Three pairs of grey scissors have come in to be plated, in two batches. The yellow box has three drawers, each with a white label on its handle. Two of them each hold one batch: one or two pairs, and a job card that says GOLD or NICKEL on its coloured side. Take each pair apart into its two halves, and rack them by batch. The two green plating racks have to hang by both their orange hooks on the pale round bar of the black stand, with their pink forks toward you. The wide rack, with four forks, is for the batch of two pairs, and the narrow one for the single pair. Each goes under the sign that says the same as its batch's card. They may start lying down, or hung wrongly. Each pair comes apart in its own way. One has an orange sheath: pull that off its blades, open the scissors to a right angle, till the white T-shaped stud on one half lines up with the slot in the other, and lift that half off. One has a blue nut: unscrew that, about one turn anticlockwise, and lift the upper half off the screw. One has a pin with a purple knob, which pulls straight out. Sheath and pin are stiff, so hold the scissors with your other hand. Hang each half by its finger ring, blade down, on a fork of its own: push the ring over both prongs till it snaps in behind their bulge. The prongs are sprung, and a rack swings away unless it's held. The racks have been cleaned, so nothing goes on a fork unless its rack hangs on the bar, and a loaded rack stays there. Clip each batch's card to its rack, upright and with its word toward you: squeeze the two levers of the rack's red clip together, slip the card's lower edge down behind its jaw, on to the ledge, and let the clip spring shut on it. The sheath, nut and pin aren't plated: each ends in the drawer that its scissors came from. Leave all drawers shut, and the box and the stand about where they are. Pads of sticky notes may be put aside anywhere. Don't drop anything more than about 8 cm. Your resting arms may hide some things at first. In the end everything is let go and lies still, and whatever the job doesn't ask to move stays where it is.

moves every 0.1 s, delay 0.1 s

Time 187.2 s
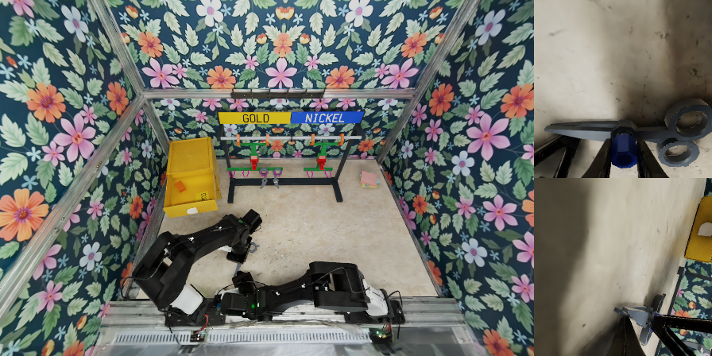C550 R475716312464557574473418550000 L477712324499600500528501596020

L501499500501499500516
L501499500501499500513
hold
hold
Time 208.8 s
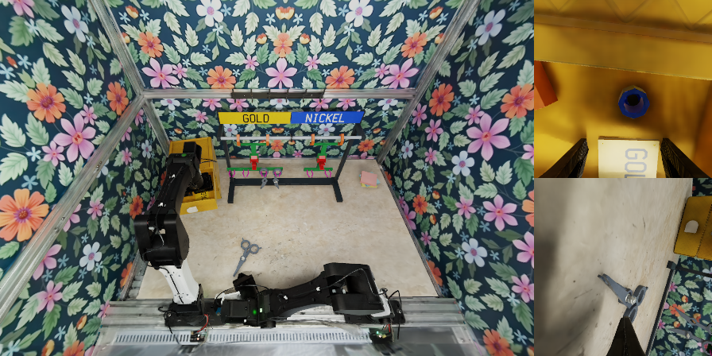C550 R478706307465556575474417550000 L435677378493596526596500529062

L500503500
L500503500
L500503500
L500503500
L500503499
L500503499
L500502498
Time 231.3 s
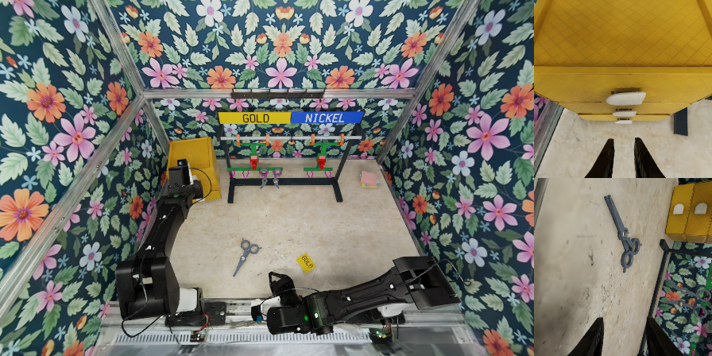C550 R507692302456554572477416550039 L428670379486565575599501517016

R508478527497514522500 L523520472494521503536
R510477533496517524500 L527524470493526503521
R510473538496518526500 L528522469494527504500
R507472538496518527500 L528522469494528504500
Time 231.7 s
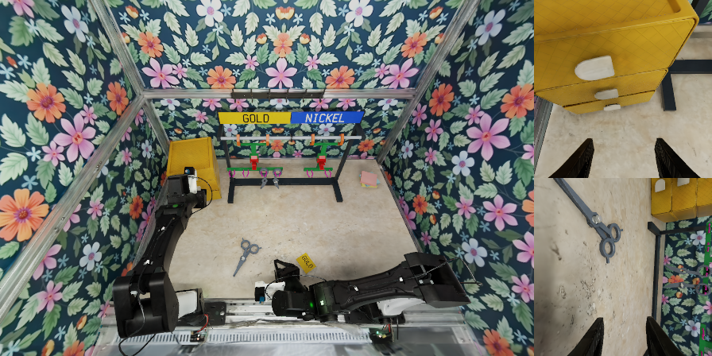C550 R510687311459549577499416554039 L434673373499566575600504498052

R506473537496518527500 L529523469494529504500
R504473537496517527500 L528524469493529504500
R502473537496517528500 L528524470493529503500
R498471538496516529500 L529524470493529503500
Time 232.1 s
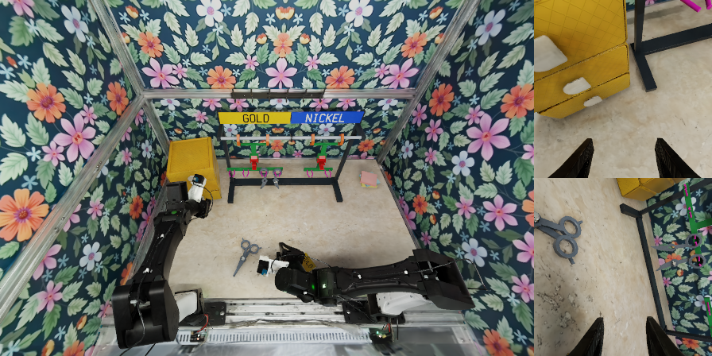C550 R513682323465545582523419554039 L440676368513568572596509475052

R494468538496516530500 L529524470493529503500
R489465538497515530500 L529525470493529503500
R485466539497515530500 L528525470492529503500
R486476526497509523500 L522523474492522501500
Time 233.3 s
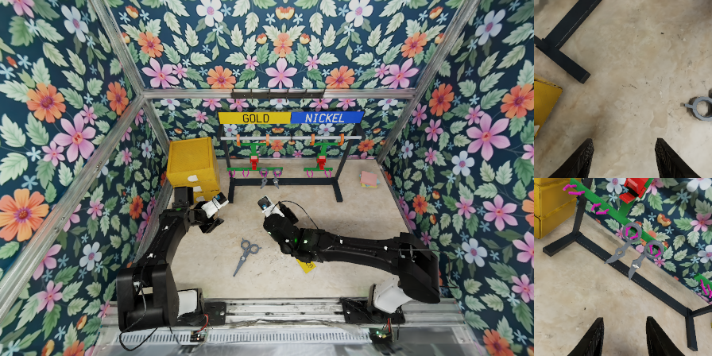C550 R510665357484535592582454532039 L455689356544577546559514420052

R483481527497509518500 L521512478493520500500
R482481528497510518500 L521513478492520500500
R481482528496510518500 L522512477493521500500
R480482528496510517500 L522512476493520500500
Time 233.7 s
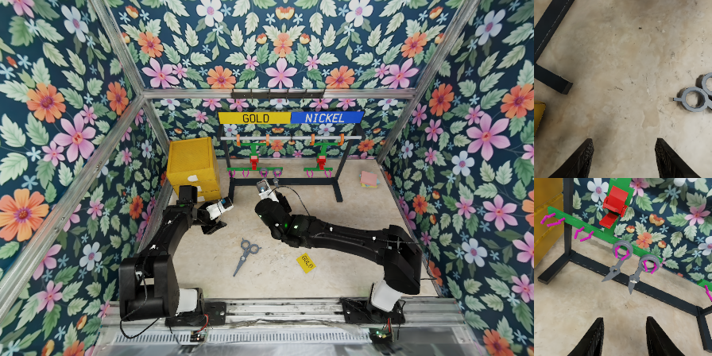C550 R505660366489535593592467523039 L458692355548580536543514411052

R479482528496511516500 L521512475492520500500
R479483528496511516500 L520512475492520500500
R478483528496511515500 L520512476491519500500
R479485528496512514500 L522514473491522500500
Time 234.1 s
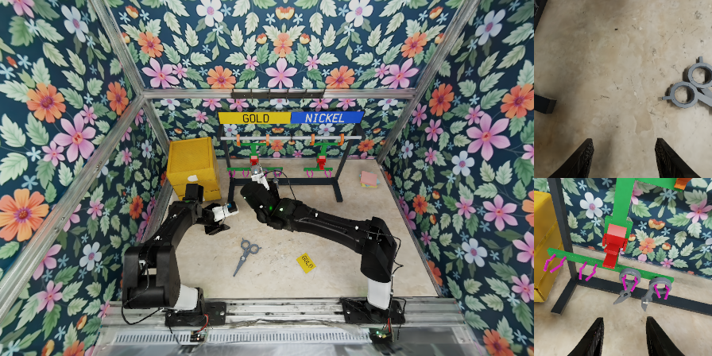C550 R497654376493536593598483514039 L463694353551582526526515404052

R480486527496512513500 L524515471490524501500
R488492517497509509500 L525515469490527501500
R499500506497506504500 L524515468489528502500
R506505499497504500500 L522515466489528502500
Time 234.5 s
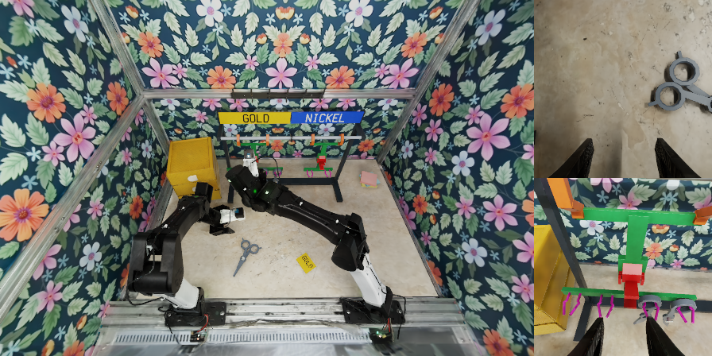C550 R489649385497538593600497505039 L469698351553584512502513401052

R504501500499503501500 L520515465489526503500
R502497501 L514512467489519502500
R501496501 L511510469490517503500
R500497502 L508509470490515503500
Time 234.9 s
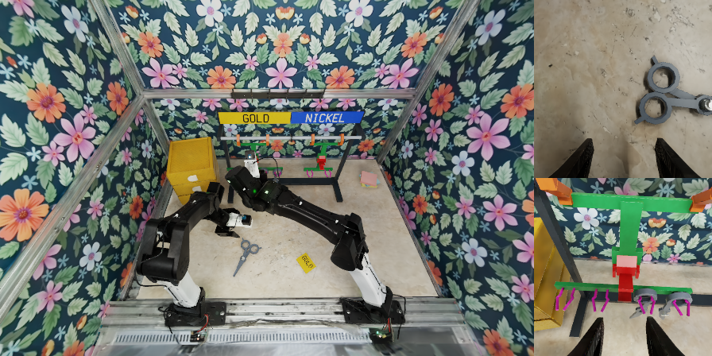C550 R491650384499540592600496503039 L475702348552585498479510403052

R500498501 L509509471490515504500
L507509470489513504500
L504507472489509503500
L502506473489508503500
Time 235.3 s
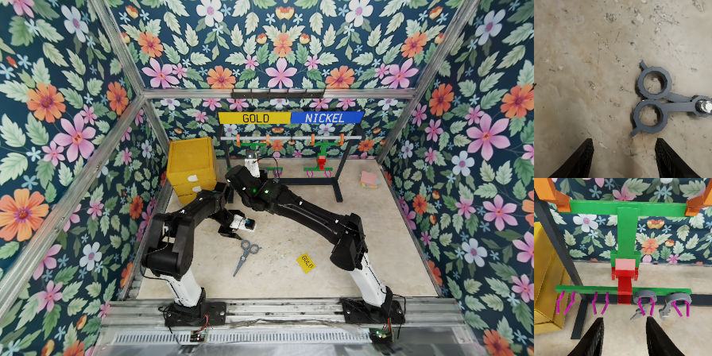C550 R491649384499539592600497502039 L478704346549587491466509406052

L502506473489508503500
L504506472489509504500
L504506471489509504500
L501504473489506504500
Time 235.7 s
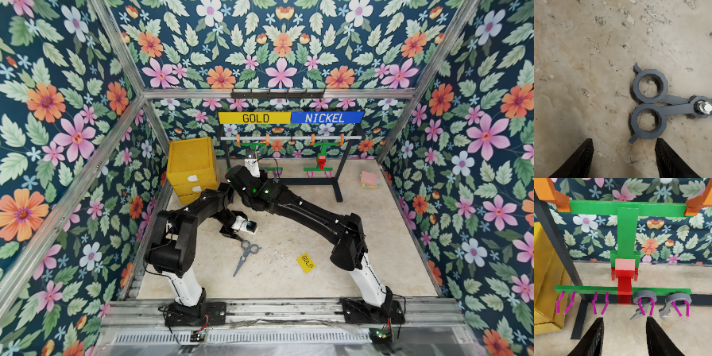C550 R491649384499539592600497502039 L480706345547587487459508409052

L499503475489504503500
L497502476489502503500
L497502476489502503500
L497502476489501503500
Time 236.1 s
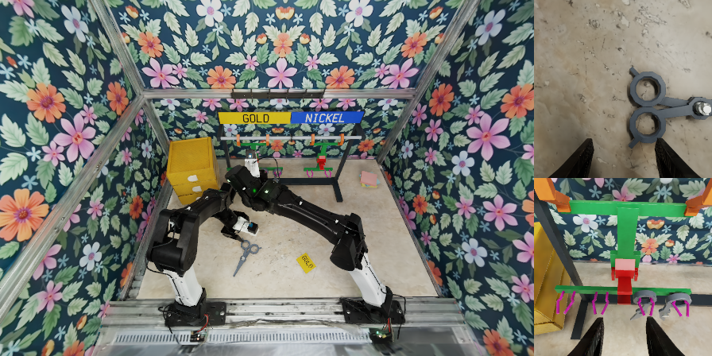C550 R491649384499539592600497502039 L480706344546587485456508411052

L497502476489501502500
L498501478490501502500
L498501481492501502500
L498501485494500501500
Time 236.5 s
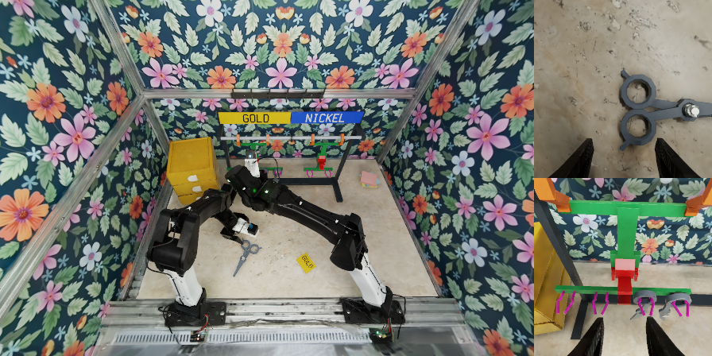C550 R491649384499539592600497502039 L480706342545587481455503411053

L498502490496500501500
L498501494
L499500497
hold
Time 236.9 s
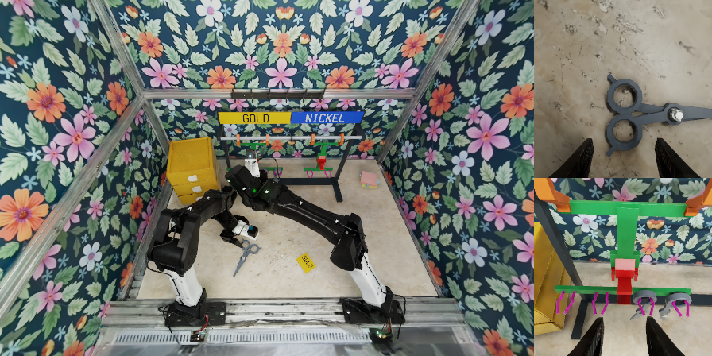C550 R491649384499539592600497502039 L480706339544587476454499411053

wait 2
L501499502
L501499502
L501499502
L501499502
L501499502
L501499502
L501499502
L501499502
hold
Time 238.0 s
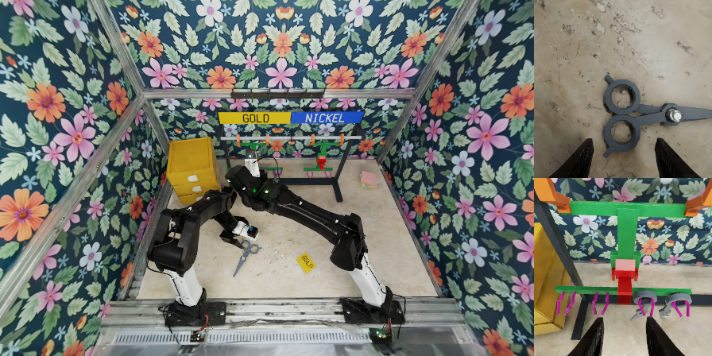C550 R491649385499539592600498502039 L480707338544587476454498411053

hold
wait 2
R500505511498500501500 L501508500
R500508520496501502500 L501516500
R500508520496500502500 L501517499
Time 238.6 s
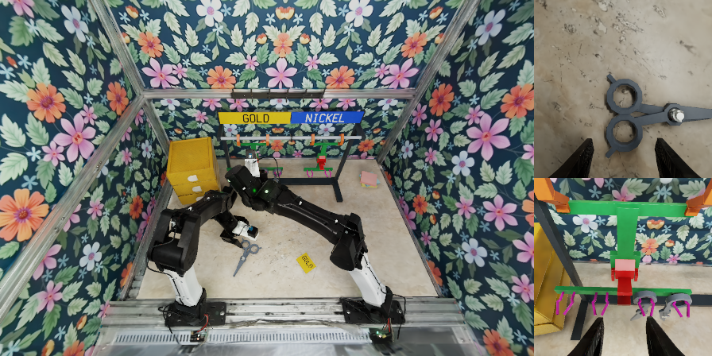C550 R491650386500539592600498501039 L480707338544587477454499411053

R501508518496500502500 L501519500
R500507512496499502500 L501520501
R496503512497498503500 L500522500
R495503507498498503500 L500519499
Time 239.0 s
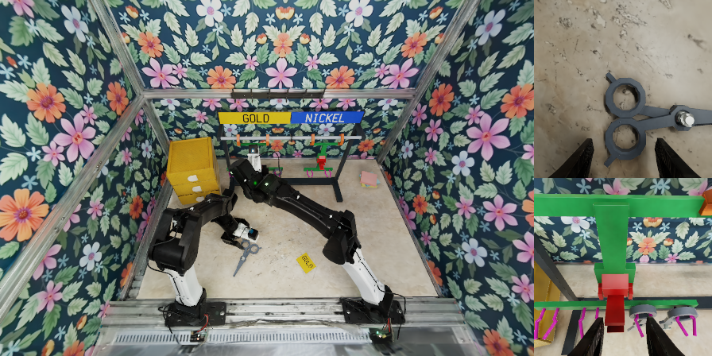C550 R492653393502541591600498498039 L480711338544587478454501411053

R496503506498498502500 L500514500
R497502505498498501500 L500510500
R497502507 L499508498
R498502508 L499508497497499500500
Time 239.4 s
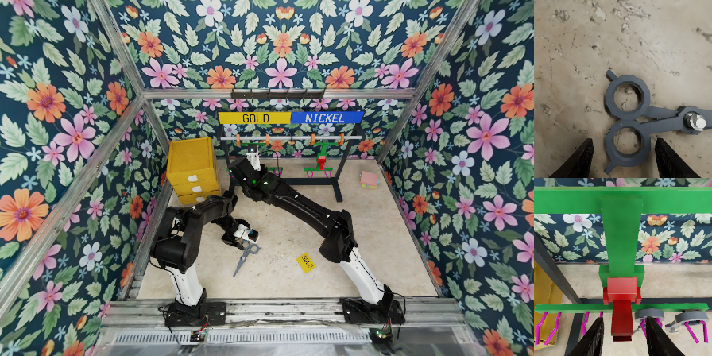C550 R491654395501542591600499499039 L480713339544587479454502411053

R498502508 L499508497496499500500
R498501506 L499507497497499500500
R498500503 L500504498
R498499501 L500500500
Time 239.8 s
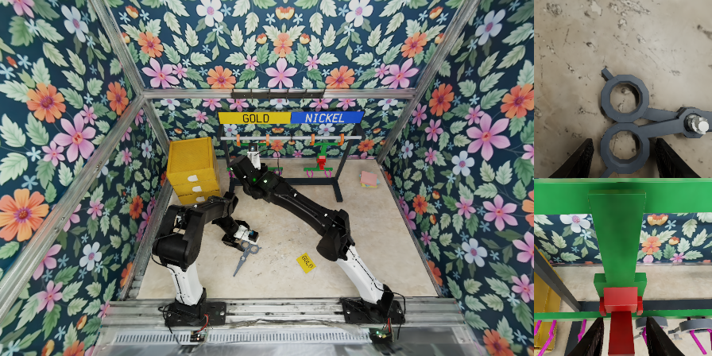C550 R491656398501543590600500499039 L480715338544587477455499411053

R497497500
R497497499
R497498499
R498499499
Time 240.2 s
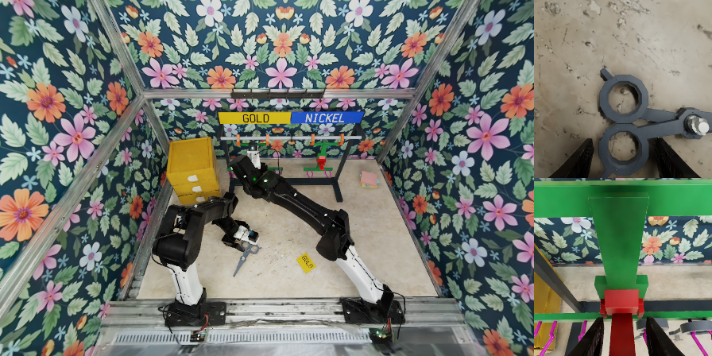C550 R491656398501543590600500499039 L480716338544587477455499411053

hold
R499499500500499500467 L501499500500500500475
R500501500500500500467 L500499500500500500475
R500501500500500500483 L500499500500500500486
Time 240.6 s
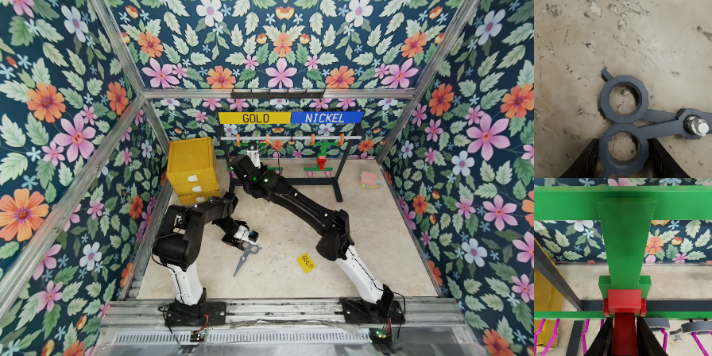C550 R491655398499543590600500501019 L480715338544587477455499411041

R500501500500500500491 L500499500500500500489
R501501500500500500491 L500499500500501500489
R500501500500500500491 L500499500500500500489
hold
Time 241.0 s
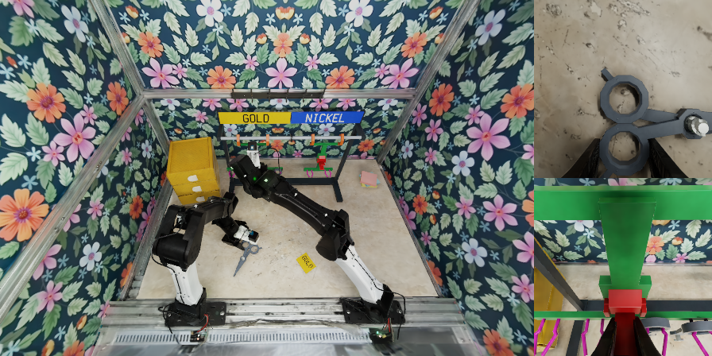C550 R491655398499543590600500501015 L480715338544587477455499411040

hold
hold
hold
hold
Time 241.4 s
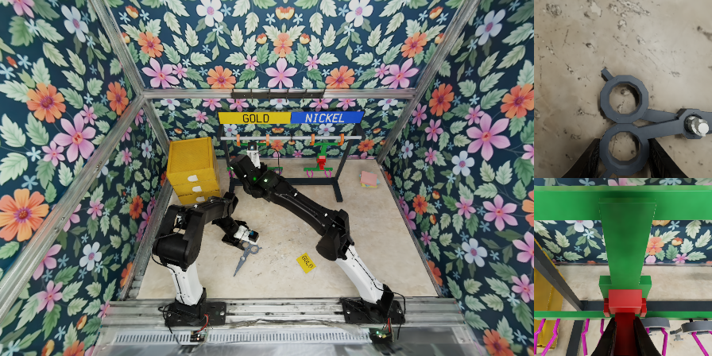C550 R490655398499543590600500501015 L480715338544587477455499411040

hold
hold
hold
R501503499 L500495500
R501505499 L500491500
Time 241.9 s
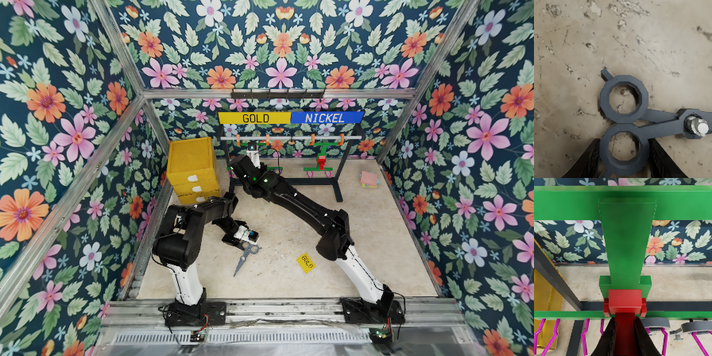C550 R490655398499543590600500501016 L480715338544587477455499411040

R501504499 L500487501
R500504499 L500485501
R501505499 L500486501
R501504499 L500486500
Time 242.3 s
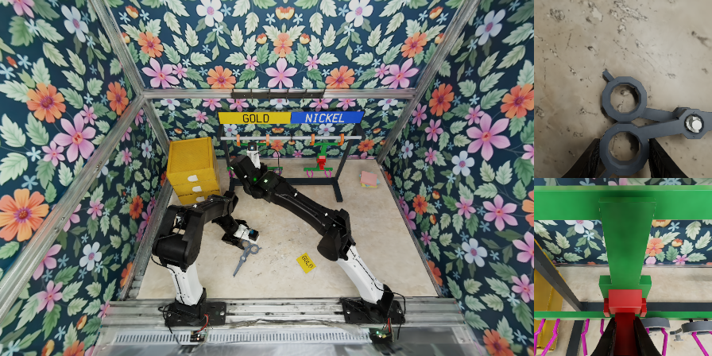C550 R490655398499542591600500501016 L480714338544586476455498411040

R501505498 L500487500
R501504498 L500486501
R501504498 L501486501
R501504499 L501488501
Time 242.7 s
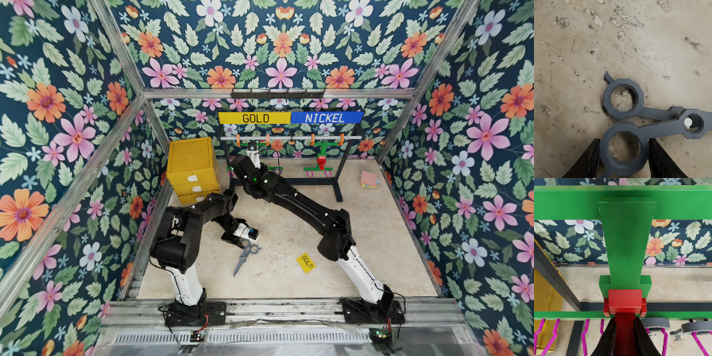C550 R491655398499542591600500501015 L480711338544586476455498411040

R501504499 L500491500
R501503499 L500493501
R501503499 L500494501
R501503499 L501495502
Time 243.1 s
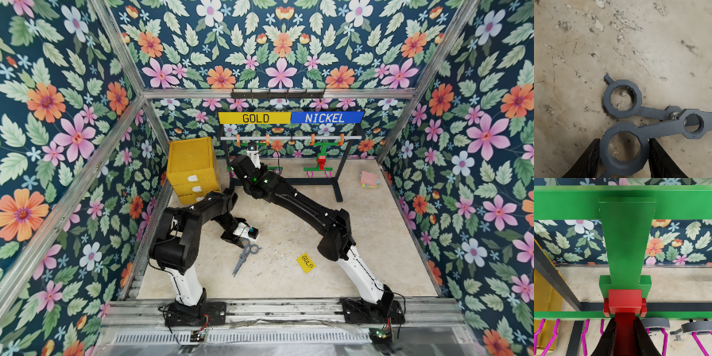C550 R491655398499542591600500501015 L480709338544586475455497411040

R501503499 L501495502
R501503499 L500495502
R501503499 L500497502
R501503499
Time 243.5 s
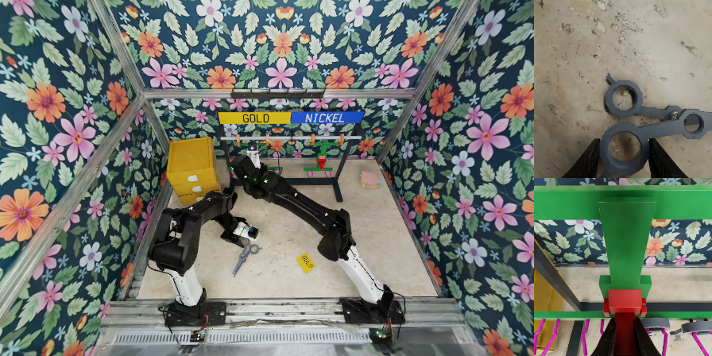C550 R491655398499542591600500501015 L480708338544587476455499411040

R501503499
R501503499
R501503499
R501503499 L499489501503500500490
R501503499 L498478502506500499490
R501503499 L495469505514499498490
R501503499 L492467507520497497490
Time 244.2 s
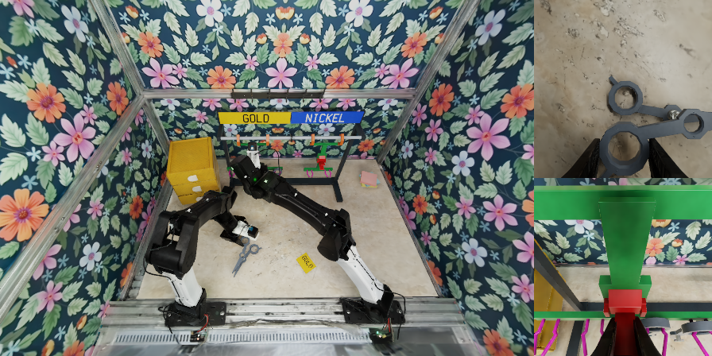C550 R491655398499542591600500501015 L480704339545587480455503411040

R501503499 L489471508523496497490
R501503499 L488478509523496498490
R501503499 L488482514524496498490
R501503499 L488484518526496498490
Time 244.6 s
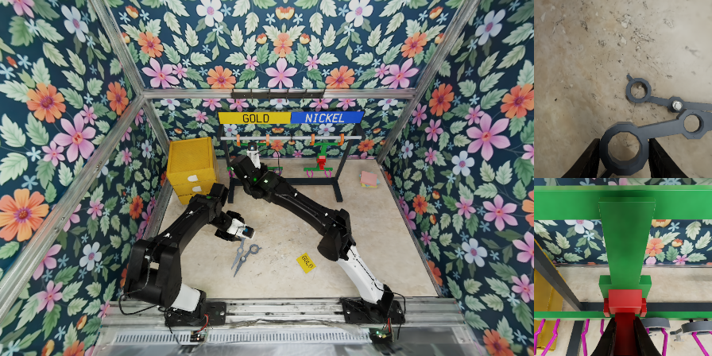C550 R491655398499542591600500501015 L478692339550586502458526413040

R501503499 L487484521527495498490
R501503499 L488482523528496498490
R501503499 L489482526529495498490
R501503499 L489482527530495498490
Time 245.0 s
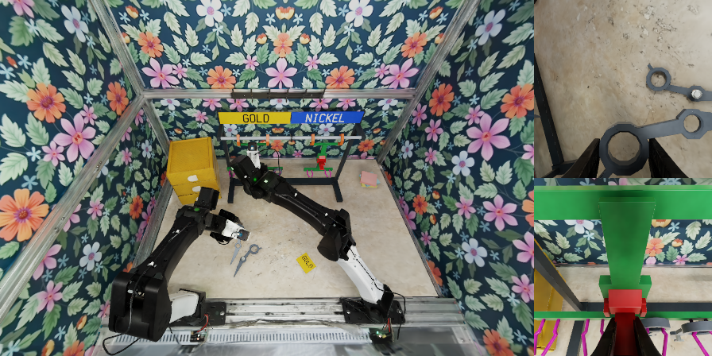C550 R491655398499542591600500501015 L475685341554581524464548420040

R501503499 L489482529530495498490
R501503499 L489480532531495498490
R501503499 L489479535532495498490
R501503499 L490479536533495497490
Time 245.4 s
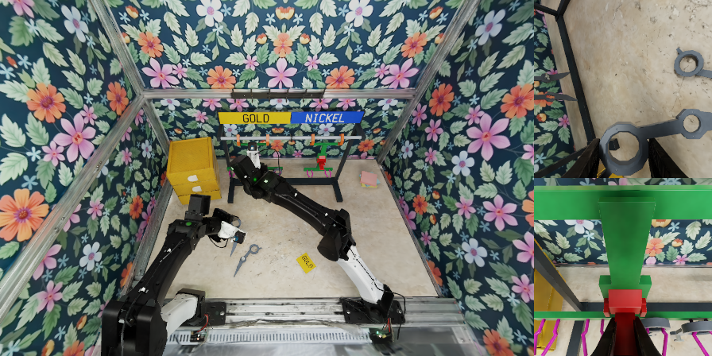C550 R491655398499542591600500501015 L473681346555570545469568433040

R501503499 L491477539533495497490
R501503499 L492475541534495496490
R501503499 L493473544535495496490
R501503499 L492472546536495495490
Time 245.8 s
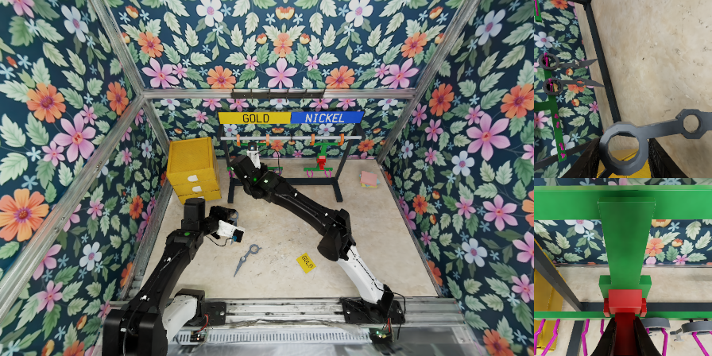C550 R491655398499542591600500501015 L470679353555555563473583451040

R501503499 L493471551537495495490
R501503499 L493470556537495494490
R501503499 L494469554534495495490
R501503499 L495466549530496495490
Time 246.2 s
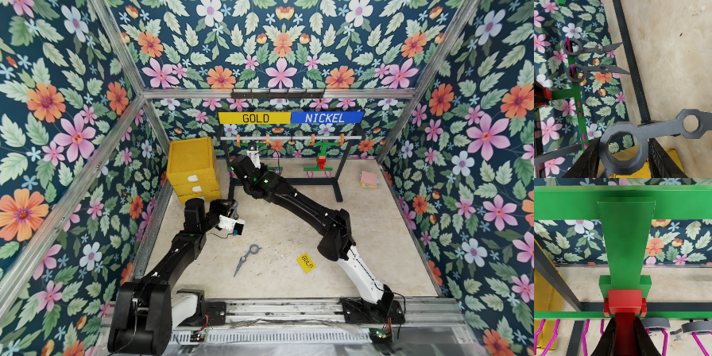C550 R491655398499542591600500501015 L469679366554537575477593471040

R501503499 L495465540526496496490
R501503499 L495465533523496496490
R501503499 L495466529519496497490
R501503499 L494471525515496498490
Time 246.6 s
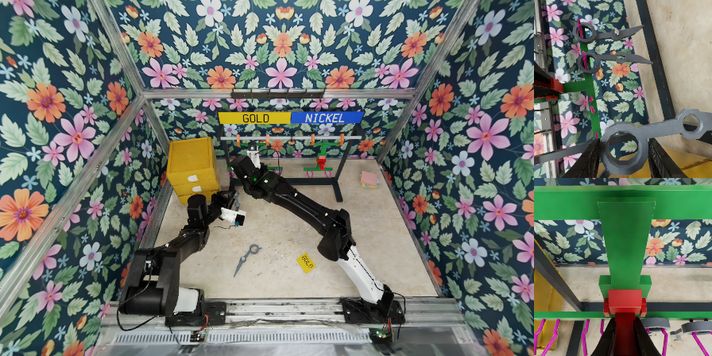C550 R491655398499542591600500501015 L469676376555524580480597485040

R501503499 L494476522512496498490
R501503499 L494482519509496498490
R501503499 L493486518508496498490
R501503499 L493486517507496498490
